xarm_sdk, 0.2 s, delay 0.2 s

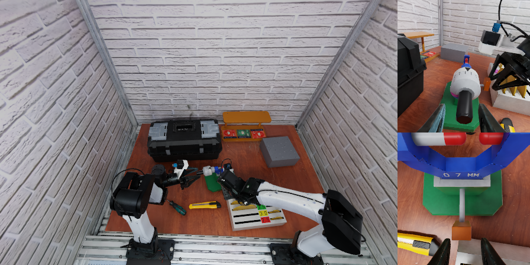R 249 -41 95, 49 12 -87, 28 -96 2, 36. L 300 118 138, 32 -95 -4, -94 -32 11, 40. Camera -91 82 894, 65 3 -76, 3 -100 -2
right.set_servo_cartesian([249.3, -41.5, 94.6, 178.5, -30.1, 17.2])
right.set_gripper_position(340)
left.set_servo_cartesian([299.7, 118.1, 138.3, 111.4, -83.1, -2.8])
left.set_gripper_position(378)

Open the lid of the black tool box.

right.set_servo_cartesian([262.8, -32.6, 145.9, 194.7, -32.4, 9.0])
right.set_gripper_position(468)
left.set_servo_cartesian([292.7, 176.2, 141.3, 248.5, -82.6, -137.5])
left.set_gripper_position(476)
